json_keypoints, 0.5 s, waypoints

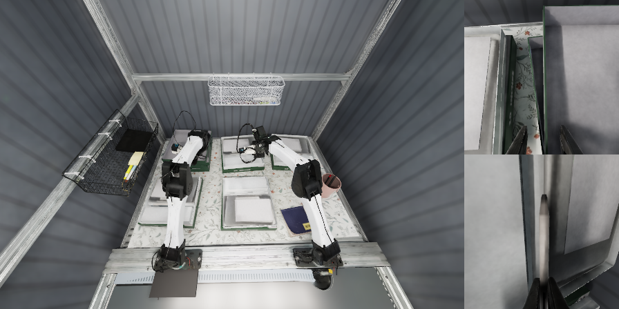R 553 -80 82, 48 14 -87, 87 9 49, 7. L 462 335 113, 5 64 -77, 100 -8 0, 29. Camera -46 68 798, 63 0 -78, -1 -100 -1
{"right": {"points": [495.9, -96.6, 185.9, 541.9, -81.5, 75.3, 564.9, -79.2, 88.4]}, "left": {"points": [456.0, 258.5, 204.7, 486.7, 333.4, 112.7, 437.9, 337.5, 112.8]}}

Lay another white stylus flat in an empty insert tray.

{"right": {"points": [498.8, -96.7, 186.0, 549.0, -79.3, 77.9, 566.2, -77.7, 88.0]}, "left": {"points": [455.6, 258.6, 204.7, 487.2, 333.3, 112.8, 437.4, 337.6, 112.7]}}
